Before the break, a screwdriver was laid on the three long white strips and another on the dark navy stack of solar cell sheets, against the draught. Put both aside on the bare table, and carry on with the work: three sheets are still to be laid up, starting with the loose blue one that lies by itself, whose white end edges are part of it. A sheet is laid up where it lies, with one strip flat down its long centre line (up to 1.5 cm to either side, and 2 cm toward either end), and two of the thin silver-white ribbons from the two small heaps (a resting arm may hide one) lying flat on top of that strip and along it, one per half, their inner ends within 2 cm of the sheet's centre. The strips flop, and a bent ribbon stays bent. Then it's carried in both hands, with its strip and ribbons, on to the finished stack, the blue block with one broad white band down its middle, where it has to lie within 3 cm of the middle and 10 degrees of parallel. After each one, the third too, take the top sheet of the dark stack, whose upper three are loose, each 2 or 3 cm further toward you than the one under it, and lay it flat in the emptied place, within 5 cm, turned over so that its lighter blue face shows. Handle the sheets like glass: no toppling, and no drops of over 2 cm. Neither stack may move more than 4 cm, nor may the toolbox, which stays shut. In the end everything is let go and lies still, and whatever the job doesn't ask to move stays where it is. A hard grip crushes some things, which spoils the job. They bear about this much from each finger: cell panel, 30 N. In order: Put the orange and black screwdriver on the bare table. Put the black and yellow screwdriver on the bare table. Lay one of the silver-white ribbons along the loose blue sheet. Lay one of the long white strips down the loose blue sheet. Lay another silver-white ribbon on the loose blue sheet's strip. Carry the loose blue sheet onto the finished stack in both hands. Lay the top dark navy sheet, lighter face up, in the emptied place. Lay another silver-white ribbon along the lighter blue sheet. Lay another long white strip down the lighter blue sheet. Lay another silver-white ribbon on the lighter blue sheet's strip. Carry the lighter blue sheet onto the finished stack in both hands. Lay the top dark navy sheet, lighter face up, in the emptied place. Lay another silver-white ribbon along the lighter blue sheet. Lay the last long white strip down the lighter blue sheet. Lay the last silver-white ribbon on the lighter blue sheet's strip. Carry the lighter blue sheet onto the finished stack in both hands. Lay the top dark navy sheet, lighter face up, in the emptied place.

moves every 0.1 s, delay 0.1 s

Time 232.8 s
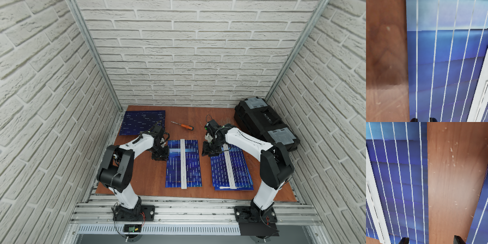C550 R536700349469595493595532503040 L482712350534594497594466507012

R476533504 L504501504502502496500
R488526504 L503499504502501497500
R496522502 L502498503501500497500
R500517500 L502498503501500497500
R501514498 L502498503
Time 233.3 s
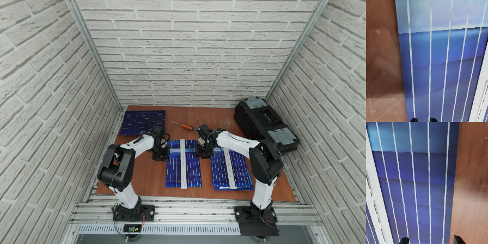C550 R530707351467594496594533502040 L483713350536593498593464505012

R501513497 L501499503
R502513496498500498500 L501499502
R503513495498500498500
R503513495497500498500
R502511495498499498500
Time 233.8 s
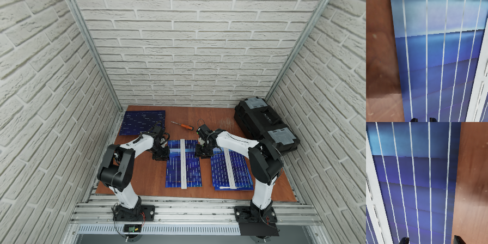C550 R530709351467594496595533501040 L484713350538592498592462505012

R501506497
R500502498
hold
hold
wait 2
R500501500 L500502500500500500529
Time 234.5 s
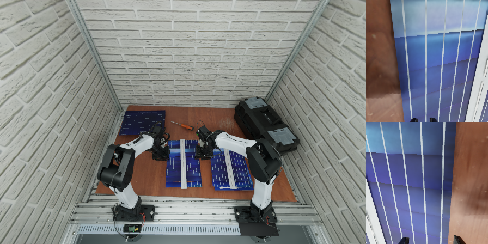C550 R530710350468595495595532501040 L484713350538592498592462505012

R500502500 L500503500500500500529
R499506500 L501507500500500500516
R498510500 L501511499
R498514500 L502514499
R498516500 L502515499
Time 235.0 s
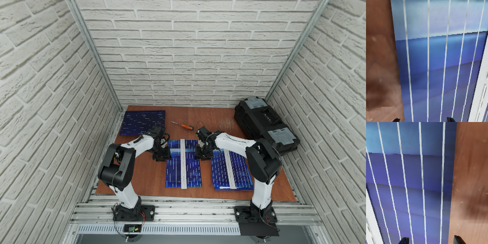C550 R530713350469595494595532502040 L483715350538592498592462505040

R498514501 L503513500
R498512502 L503512501
R498508503 L503508501
R498506503 L502506501
R499503502 L502505500
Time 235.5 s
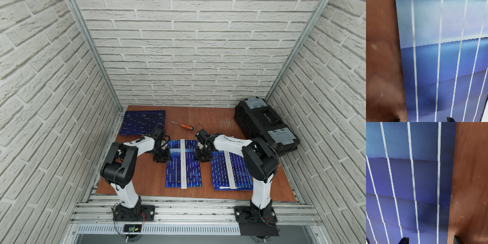C550 R530717350469595494595531502040 L484719351538592499592462505040

R499503502 L501505499
R499503502 L501505498
R499503502 L501505498
R499503502 L501505497
R499503502 L501505497
R499503502 L500505498
R499503502 L500505498
R498503502 L500505498
R498503502 L501504498
R496502502 L503504498
R494502502 L504503498
R492501502 L506503498
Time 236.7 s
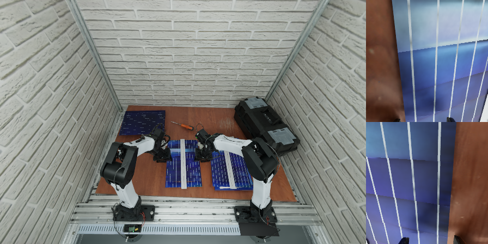C550 R530717350469595494595531502040 L484719351539592499592461505040

R490500502 L508502498
R489500502 L509502498
R489499503 L508501498
R490499503 L508500498
R488498503 L510500498
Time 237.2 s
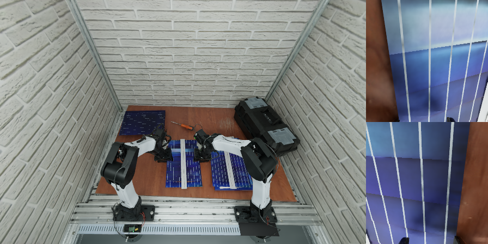C550 R528717350471595495596529502040 L486719351538592500592462505040

R488498503 L510499498
R487497503 L510499498
R488497503500500503500 L510499497
R488497503500500504500 L510499498
R488497503500500504500 L510499498
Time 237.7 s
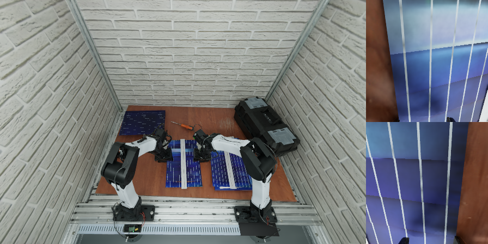C550 R528717350472596495596528501040 L486719351537593500593464506040

R488497503500500504500 L510499498
R488497503500500504500 L510499497
R488497503500500504500 L510499498
R488497503501499504500 L510499498
R488497503501499505500 L510499497
R488497503501499505500 L510499497
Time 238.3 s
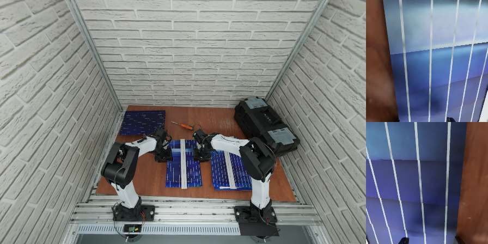C550 R528717350473596494596527500040 L486719351537593500593464506040

R488497503501499505500 L510499497
R488494503501499505500 L510496498
R488492503502499505500 L510494498
R488485502502499506500 L510488499499501497500
R488477502502498507500 L510481501500501496500
R489468502503498509500 L511473502500501495500
R491460502503498510500 L513465506502501494500
R501456502504498510500 L523460508503502493500
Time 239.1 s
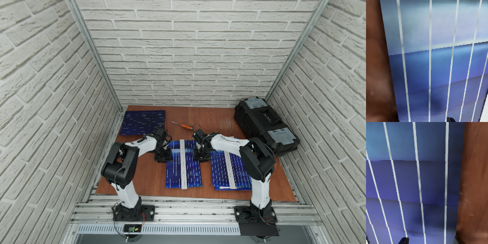C550 R528715349473596493596527500040 L485717350535594498593465507040

R510454503504498510500 L533459508504502492500
R526459503503498509500 L549461507504502492500
R538468499502498508500 L561465505504501492500
R547478494500497507500 L570470505504500493500
R550483491500496506500 L574477505503499494500
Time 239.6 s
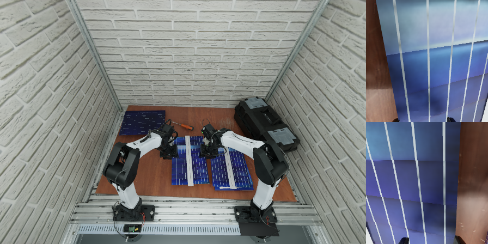C550 R542706350471595496596529497040 L499709352537593499593463502040

R551487491500495506500 L574483506502498494500
R552488491500495507500 L575485508502498494500
R552490491501494507500 L575484510503497493500
R552491490501494507500 L576484511504497493500
R548493488500494507500 L573485510504497493500
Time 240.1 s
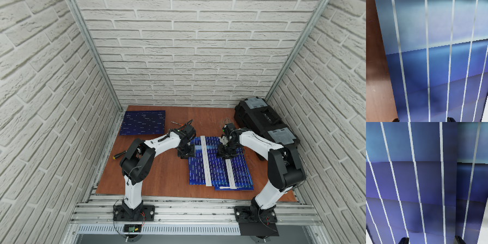C550 R567706349471595495595529494040 L524709352537593498593463501040

R545494486500494507500 L570485509505497494500
R540494485500493507500 L565486508504497494500
R536494484499493507500 L562486507504498494500
R531494484499493508500 L558486506504498494500
R527495484499494508500 L554487506504498494500
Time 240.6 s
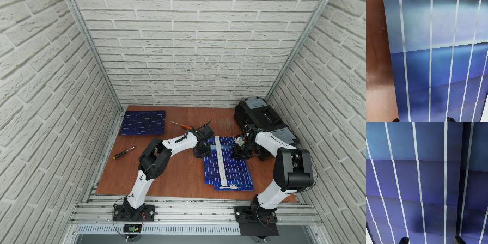C550 R589707349470595496595529494040 L546711353538593500593462501040

R518497484498494508500 L545488504503498494500
R511499485497495508500 L538488503503498494500
R501500486497495508500 L527489502503499495500
R496500487497496507500 L520488502503499495500
R494499490498497506500 L515489500502499496500
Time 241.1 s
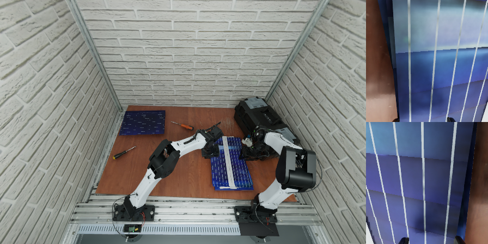C550 R597707348470595496595530497040 L555712354538593501593462502040

R495500491498497505500 L512490498501500497500
R497501494498498504500 L509492495500500498500
R499501496499499503500 L505493493499500500500
R501500497500499503500 L503494492
R504498498 L500494491498501501500
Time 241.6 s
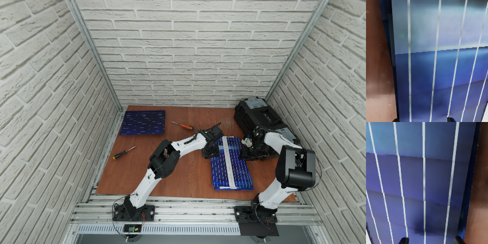C550 R597708348469595496595531499040 L555712353537593500593463503040

R505497496 L498493494
R507497496 L496493494
R508493496 L494490495
R509490496 L492487496
R508483495 L493477498
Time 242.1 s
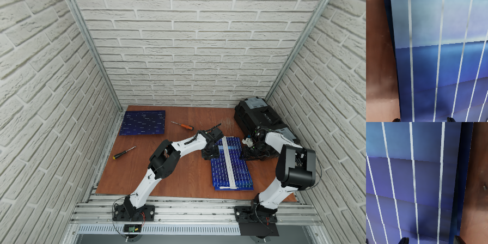C550 R599708349468595497595532500040 L553714351535593497593465503040

R507477493 L494467498
R505472491 L495458499
R504469490 L497449501503500497500
R503472488 L499449503504500496500
R502476487 L499453503504500496500
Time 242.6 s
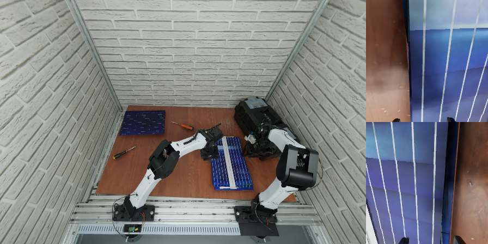C550 R601702351468595497595532500040 L552709350534594496594466504040

R501482486 L497463502503500497500
R501485487 L498471502503500497500
R501486489 L498474503503500497500
R501487491 L499474503503500497500
R502487492 L499473504503500497500
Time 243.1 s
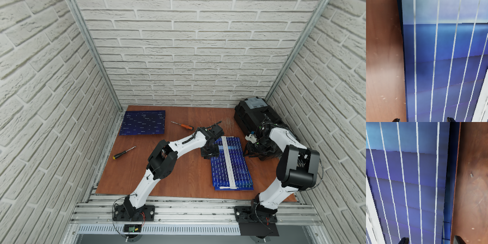C550 R601700350468594495595532499040 L552707350534594496594466504040

R502487492 L499473504503500497500
R501488494 L500475504504500496500
R500493496 L501482502503500497500
R499498497 L501492501
R500501498 L500502500
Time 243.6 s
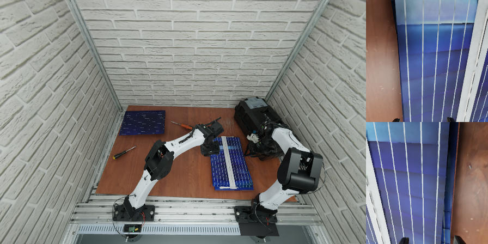C550 R602697348467594496594533500040 L552698351538593499593462503040

L500507500
L500507500
L500507500
L500507500
L500507500
L500507500
L500506500
L500506500
L501505500
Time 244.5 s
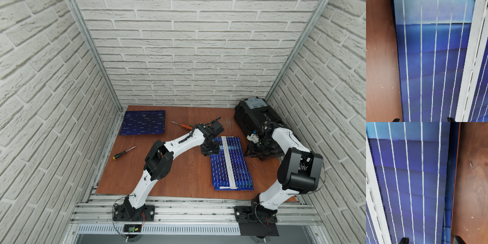C550 R602697348467594495594533500040 L551699351537593499593463503040

L501503500
hold
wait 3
L500497500501501501500
L498496501503502502500
L495492501506505505500
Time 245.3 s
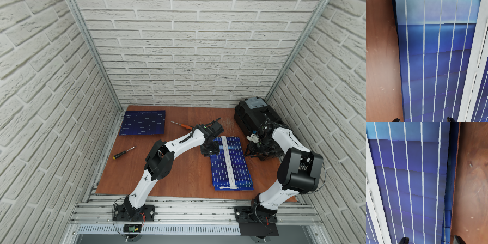C550 R602697348467594496594533500040 L552699351537593499593463502040

L491489502508508509500
L485485503512511514500
L479485504514515517500
L465488507517517523500
L454491511519519526500
